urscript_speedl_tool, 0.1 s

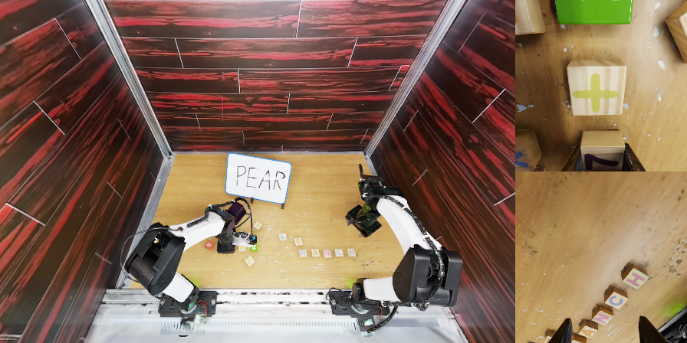R 377 775 339, 0 100 -1, 55 -1 -84, 51. L -121 871 304, -1 100 -3, 1 -3 -100, 28. Camera 891, 0 78 63, 100 0 0

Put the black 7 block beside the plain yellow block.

speedl(in_tool([0.000, 0.000, 0.000, 0.00, 0.00, 0.00]), a=5) # right
rq_move(115) # right
speedl(in_tool([0.000, 0.000, 0.000, 0.03, -0.05, 0.00]), a=5) # left
rq_move(255) # left
